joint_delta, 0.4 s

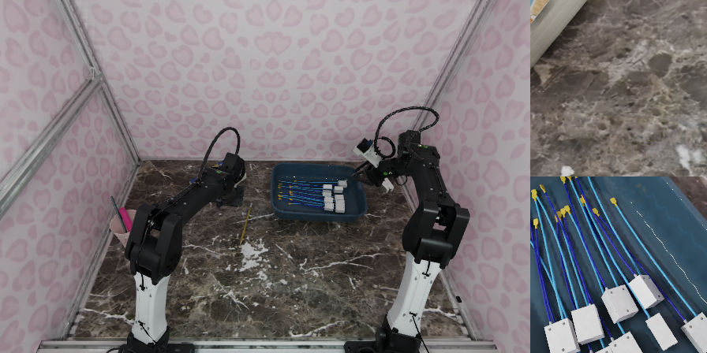R joints -14 124 119 -63 -42 -59, 509 -306 185, 41 61 -68, 82 -57 -2, 33. L joints -24 117 96 -43 -9 -13, 463 132 95, 43 -3 -90, -13 -99 -3, 26. Camera -133 39 890, 66 -3 -75, -2 -100 3

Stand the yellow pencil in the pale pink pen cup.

R500500500500500500499 L452674745327544476501
